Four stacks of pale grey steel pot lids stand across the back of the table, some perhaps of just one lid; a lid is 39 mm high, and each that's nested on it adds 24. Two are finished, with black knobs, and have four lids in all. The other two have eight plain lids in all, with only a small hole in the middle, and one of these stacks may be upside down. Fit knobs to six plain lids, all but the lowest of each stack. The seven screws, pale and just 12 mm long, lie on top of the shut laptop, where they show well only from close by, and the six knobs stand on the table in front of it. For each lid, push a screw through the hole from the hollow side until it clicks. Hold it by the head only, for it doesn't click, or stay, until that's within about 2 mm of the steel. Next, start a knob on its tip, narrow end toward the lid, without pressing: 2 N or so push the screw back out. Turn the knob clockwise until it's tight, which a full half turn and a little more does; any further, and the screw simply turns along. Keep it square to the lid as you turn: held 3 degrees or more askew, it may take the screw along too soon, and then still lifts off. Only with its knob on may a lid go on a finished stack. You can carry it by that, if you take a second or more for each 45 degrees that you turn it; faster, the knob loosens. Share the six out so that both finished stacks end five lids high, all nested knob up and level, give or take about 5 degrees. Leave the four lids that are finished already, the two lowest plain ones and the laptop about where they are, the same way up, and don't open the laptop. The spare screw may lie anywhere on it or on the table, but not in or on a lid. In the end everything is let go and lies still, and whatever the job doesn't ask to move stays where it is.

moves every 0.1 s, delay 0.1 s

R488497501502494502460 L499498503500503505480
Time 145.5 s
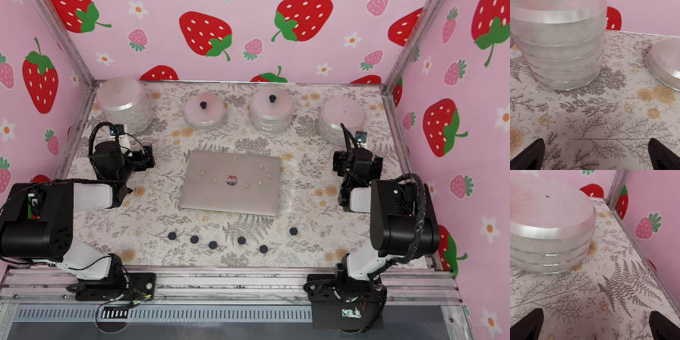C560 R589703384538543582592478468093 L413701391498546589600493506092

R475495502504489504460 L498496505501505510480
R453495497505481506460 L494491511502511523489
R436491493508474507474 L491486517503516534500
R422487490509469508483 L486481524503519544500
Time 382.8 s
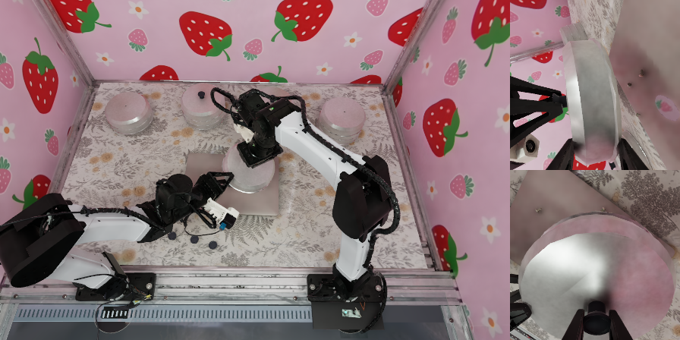C560 R503685366479597514589513543023 L488692355569533564460592497041

R501503500483575512490
R501503500483575512504
R501503500483575512500
R501502500483575512490
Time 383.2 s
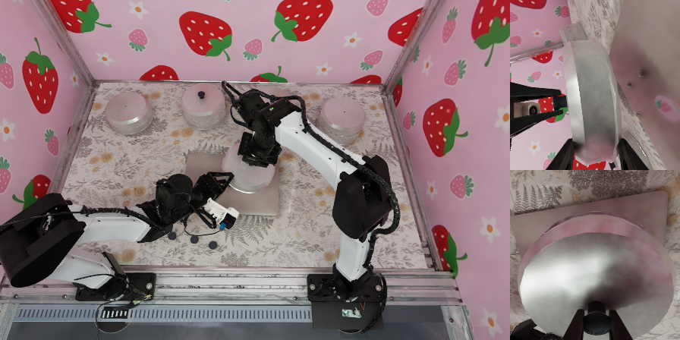C560 R503686366479597514593525471023 L488692355569533564460592497041

R501502500483575512490
R501502500484571511504
R501502500485567510500
R501502500489549507500
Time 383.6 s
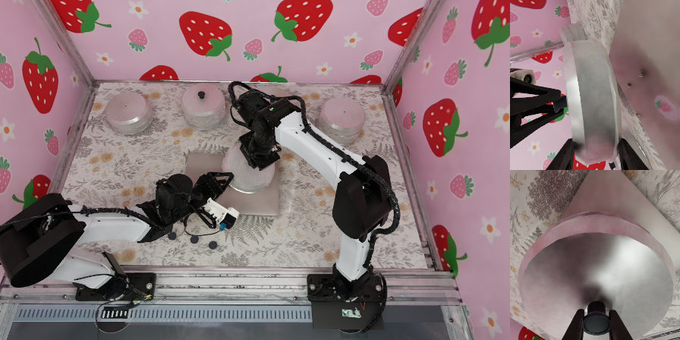C560 R503686366479597515548523415023 L488692355569533564460592497041

R501501499493533505490
R502499499496519503490
R503497499498510501504
R503496498500505501500
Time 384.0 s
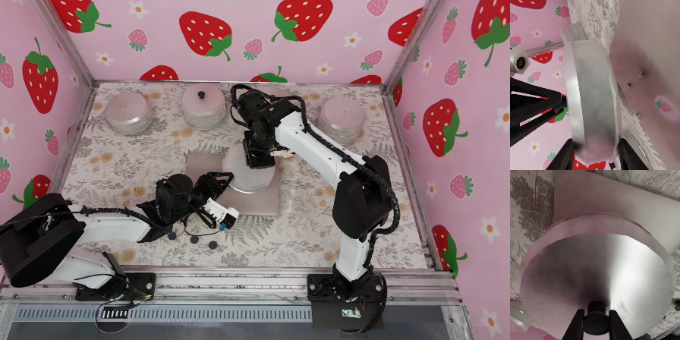C560 R503686366479597515516518403023 L488692355569533564460592497041

R503494498500502500490
R503495498
R503494498501501500504
R502494499
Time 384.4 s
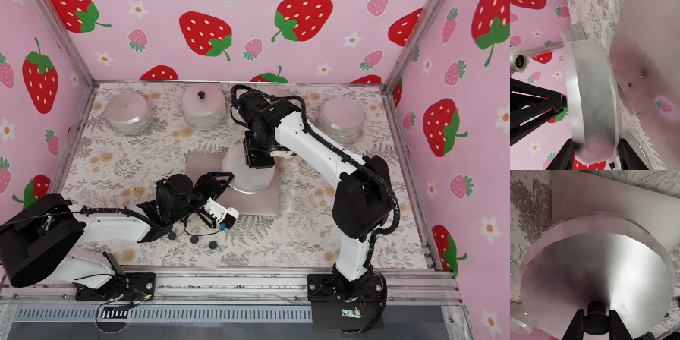C560 R503686366479597515513518402023 L488692355569533564460592497041

R502494499
R502494499501500500490
R502494499
R502494499501500501504
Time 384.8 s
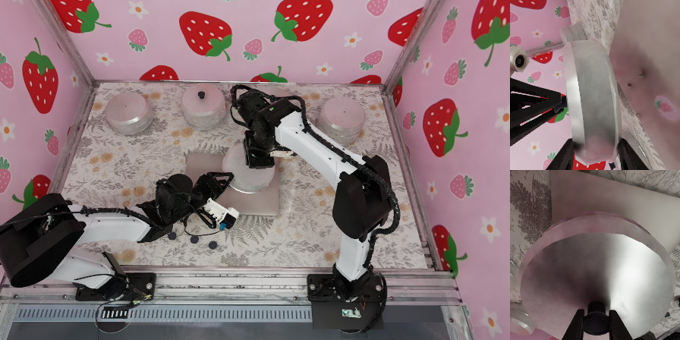C560 R503686366479597514512517402023 L488692355569533564460592497041

R501494500
R501495500501500501490
R501495500
R501495500502500501504
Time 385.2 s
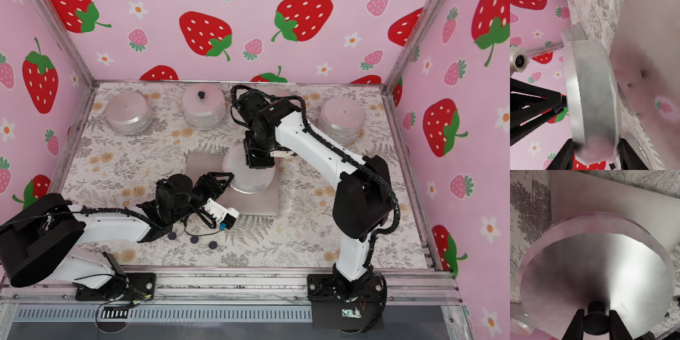C560 R503686366479597514512517402023 L488692355570533564460592497041

R501496500
R500497500 L499502500
R500500499500499500490 L498505500
R500503499 L498506499
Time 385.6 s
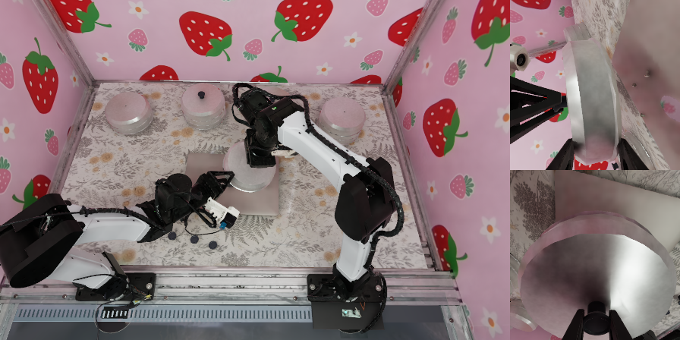C560 R503684366478596516512519402023 L488690355570531564461592498041

R500503499499499499504 L498506499
R500503499 L498506499
R500503499499500499490 L498506499
R500502500 L499506498
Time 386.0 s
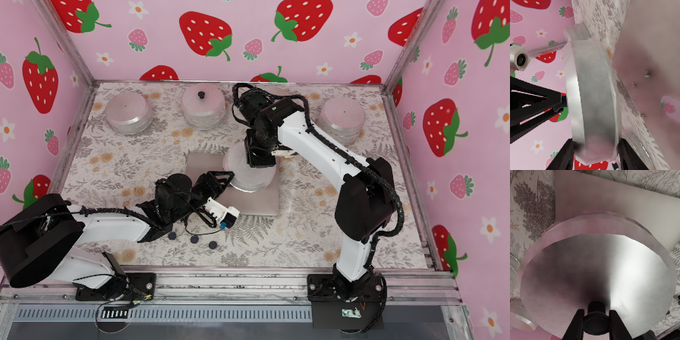C560 R503684366478596516512519402023 L488690355570531564461592498041

R500502500500500499504 L499506499
R500502500 L499506499
R500502500 L498506499
R500502501500500500490 L499506498
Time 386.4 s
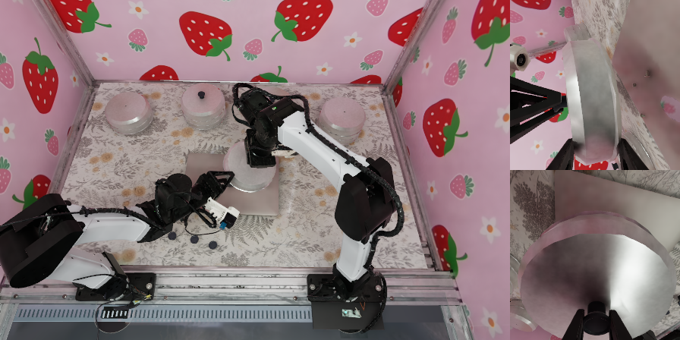C560 R504684366478596516512519402023 L488690355570531564461592498041

R500502501 L499506499
R500502500500500500504 L498505499
R500502500499500500518 L498505499
R501502499499500499518 L499505499
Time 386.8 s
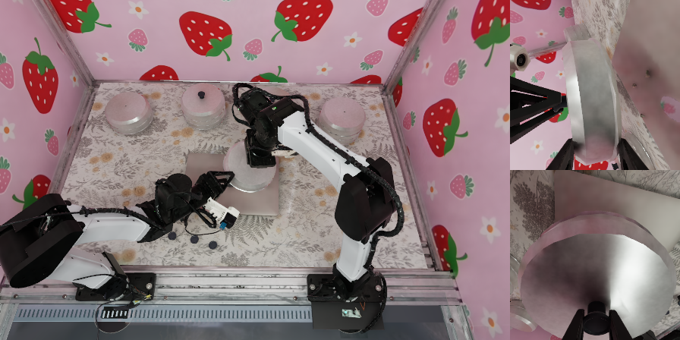C560 R504684366478596516512519402025 L488690355570531564461592498041

R500502500499500499512 L499503499
L502491502503500497490
L504484504505501495490
R500501502 L505483504505501495490
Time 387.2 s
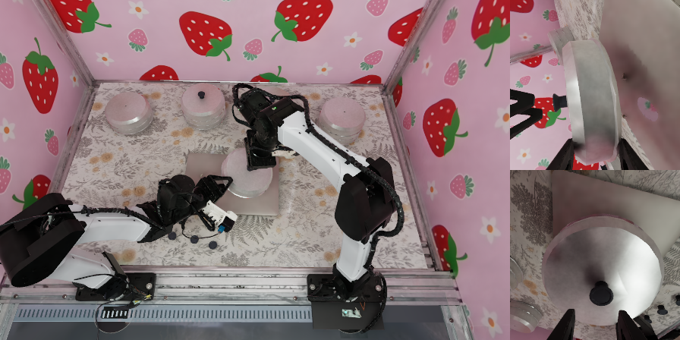C560 R504684365479597515512518402039 L487696354567539562455589493041

R501502500 L505483503505501495490
R502502498499500499500 L504484503504501495490
R503500495498500498500 L504487502503501496490
R505497493497500498500 L503492501502501497490
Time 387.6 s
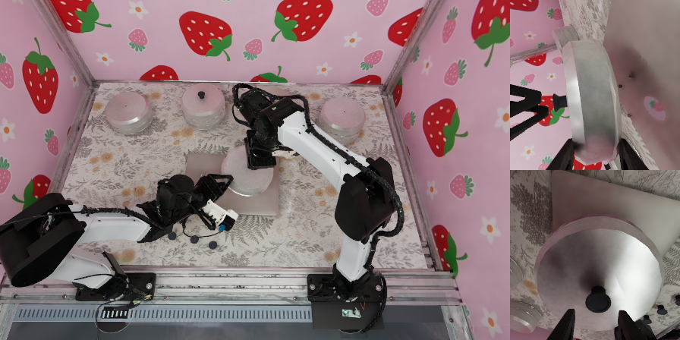C560 R504684365479597515512518402039 L487694355568536563457590495041

R504487495500496500500 L502496500500502499490
R503477497503492503500 L500499500498502500490
R503472499511479505490 L493495513497499499490
R505469499519468507490 L487490526496495498490
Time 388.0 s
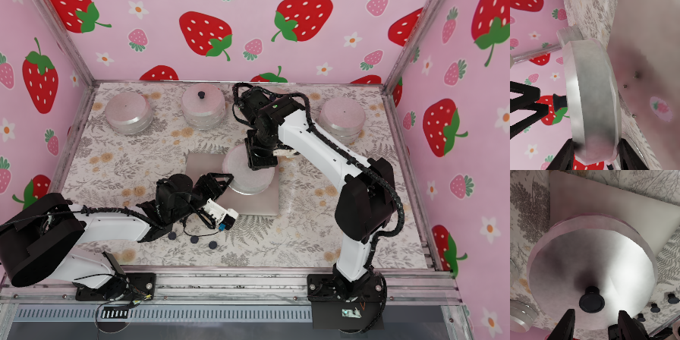C560 R504682364479597513517517403037 L487693355569535563459591496041

R513474496525457506494 L479482545496490495490
R516483493529449503500 L475475557496487493490
R517493493532445499500 L471476564497485491490
R515498494535443497500 L470483566496484491490
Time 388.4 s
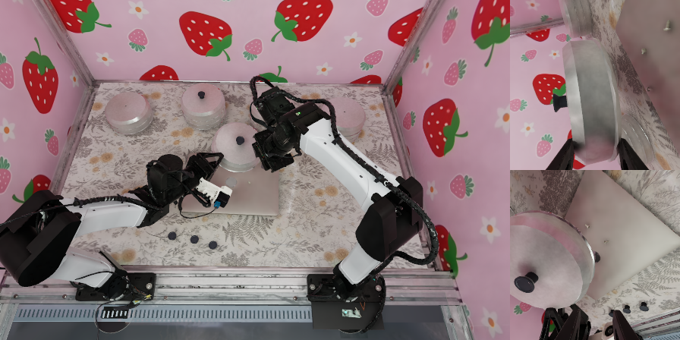C560 R510676360469593521550535421030 L480685371563530572465593491041

R515500495538442495500 L468493566495483491490
R514500496540443494500 L467495567496482490490
R514501497543443493500 L465498569497482490490
R513502497544444492500 L464498570499481490490
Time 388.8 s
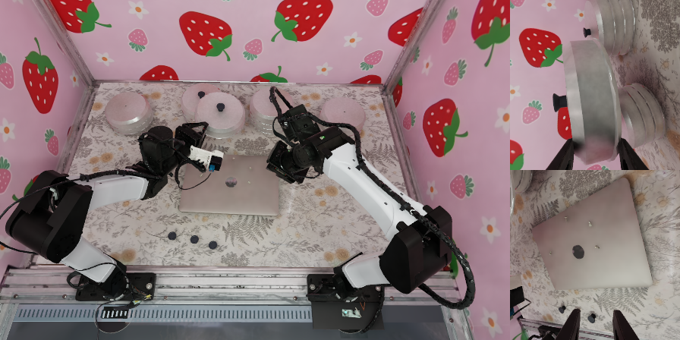C560 R518679355462588528584546470030 L469681394549527583476596484041

R513505497545445490500 L465503567499482490490
R512507498547446488500 L466507563499482490490
R512511497546449486500 L476511548497487491490
R512513497545451485500 L484513535496491493490
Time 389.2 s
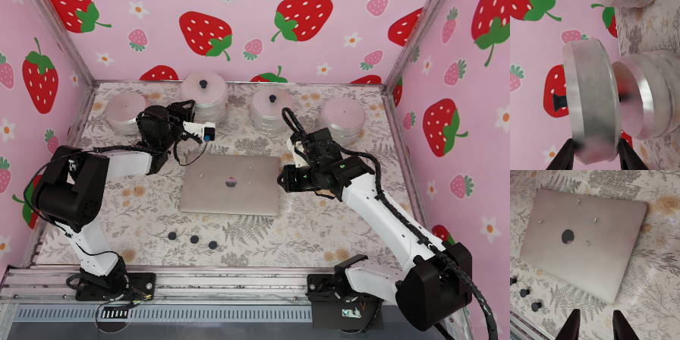C560 R525685350456582537589535530030 L458683416535524590487597479041

R511513497536460486500 L493509518497496495490
R511512498527469487500 L498506509498498497490
R504504501519480492500 L499505505498498498490
R499499504513488497500 L499504504
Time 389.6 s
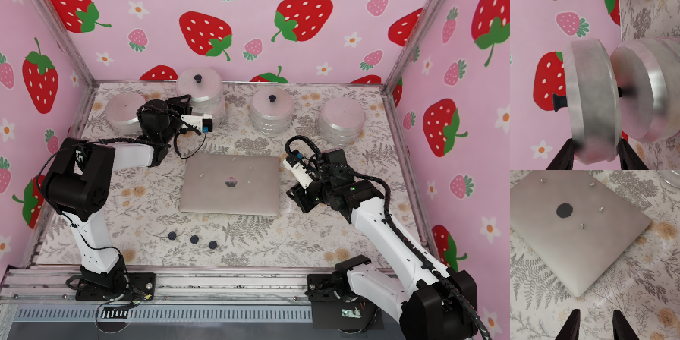C560 R531692346454579542575508566030 L456685421532524592491597477041

R496495505509493500500 L499504504
R496495505507496502500 L499504504
R496495505506497503500 L499504504
R496496504505498503500 L499504503
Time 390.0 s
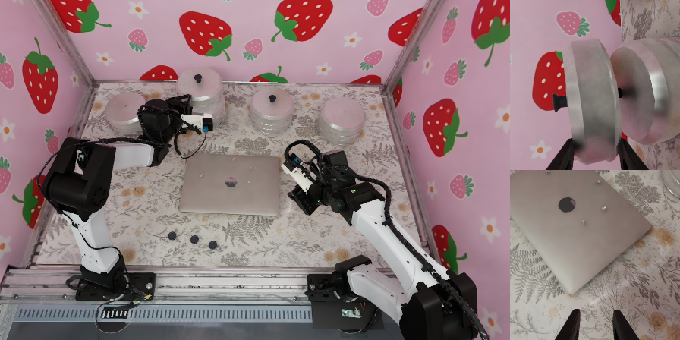C560 R531692346454578543570502571030 L456685422532524592492597477041

R497496504504499503500 L499503501
R497497502503499502500 L499502500
R498498502 L500502500
hold
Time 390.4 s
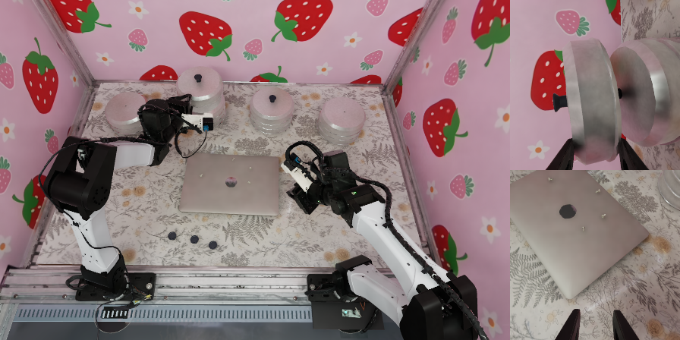C560 R530691347452575545569500573030 L456685422532524592493597477041

hold
hold
R501501499
R501501499
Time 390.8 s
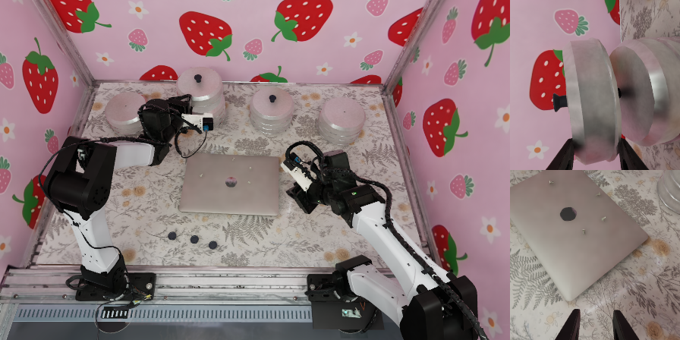C560 R530691348451575546569500573030 L456686422531525592493597476041

R501501499
hold
R501501499
R501501499
R501501499
R500501499
R500501498
R500501498
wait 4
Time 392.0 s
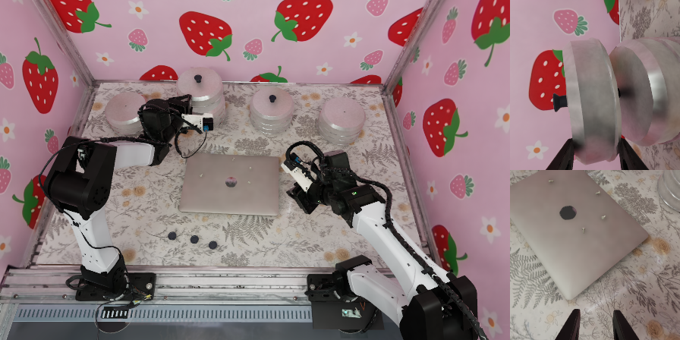C560 R530691347452575545569500573030 L456686422531525592493597476041

L499496501503500499490
L499493502507499499490
L500499502509499499490
L500506501510499499490
L499517498507500500490
L499524495504500500490
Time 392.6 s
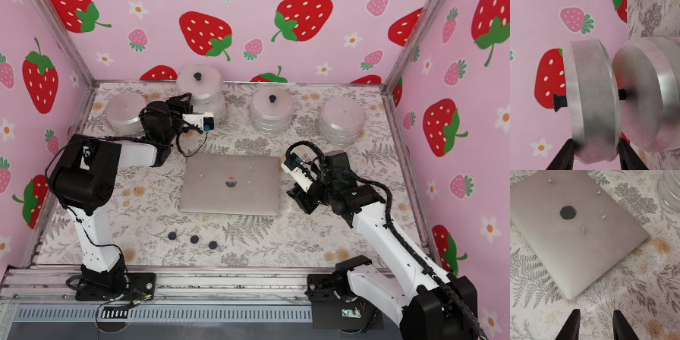C560 R530691347452575545569500573030 L456687424531519593495598482041

L499523494
L500518495502501501490
L499513495501501501490
L499511495
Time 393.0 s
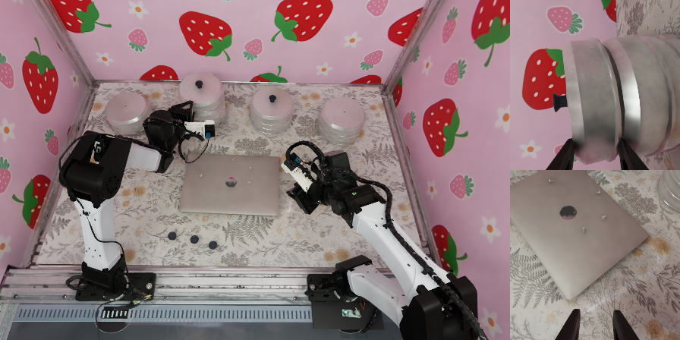C560 R530691347452575545569500573030 L456695424531519593494598482041

L499511494500500501490
L499514493498500501490
L499514493497500502490
L498514493497500502490
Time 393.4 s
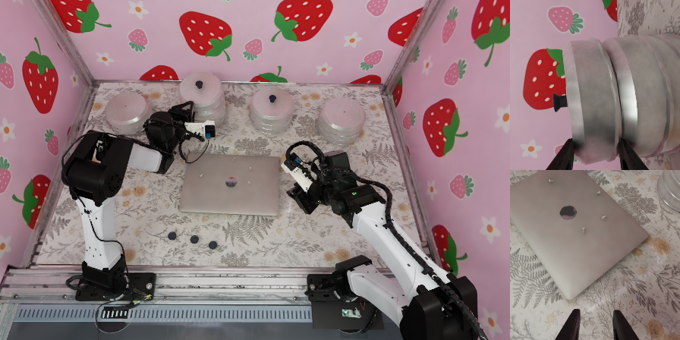C560 R530691347452575545569500573030 L456695424531518593495598483041

L499514493497500502490
L499514493497501502490
L499514493497501502490
L499513493497501502490
L499512494497500501490
L499509496
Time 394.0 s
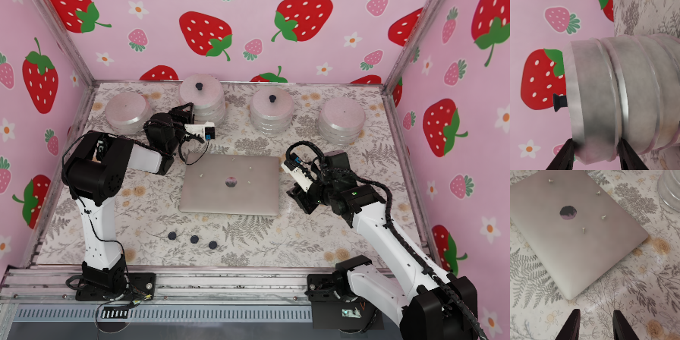C560 R530691347452575545569500573030 L455697423531519593493598482041

L499504498
hold
hold
hold
R508496517510501497540 L500500499500500500527
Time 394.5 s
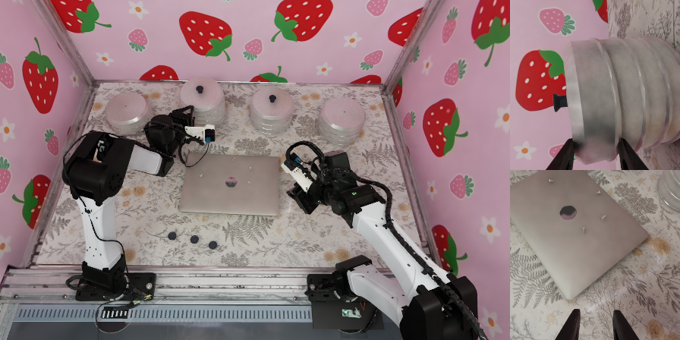C560 R530691347452575545569500573030 L455698422531521593493598481041

R515491533519501494540 L500499500500500500527
R532489554533500486523 L500499500500500500518
R545487569543498478500
R554490574545498470500
